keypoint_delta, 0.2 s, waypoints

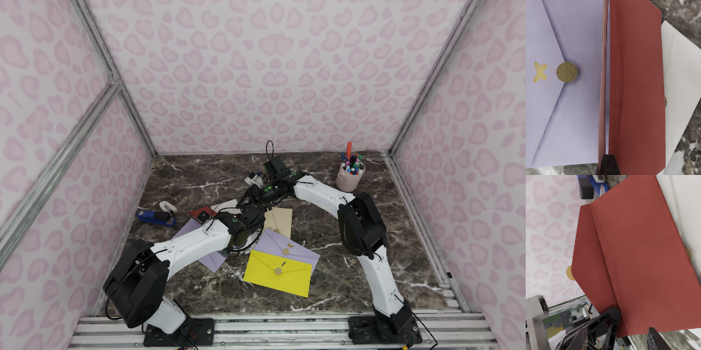R -75 758 470, -85 48 -22, 47 88 10, 41. L -140 797 377, -35 84 41, 58 -15 80, 1. Camera 890, 0 77 63, 100 0 0

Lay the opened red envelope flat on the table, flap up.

R500502501497496500502504500 L510463515499488519505490527
